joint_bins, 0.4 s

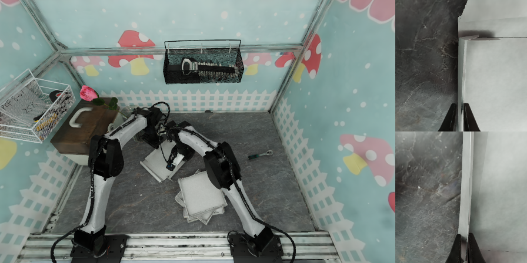R joints 39 141 123 -72 0 -108, 374 -11 26, -1 0 -100, 56 83 -1, 7. L joints -19 141 124 -73 1 19, 451 150 30, -1 -1 -100, -61 -79 1, 7. Camera -53 -79 796, 62 0 -78, 0 -100 0

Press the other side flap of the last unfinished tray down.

130 128 132 124 128 131 8 128 129 139 117 127 129 0
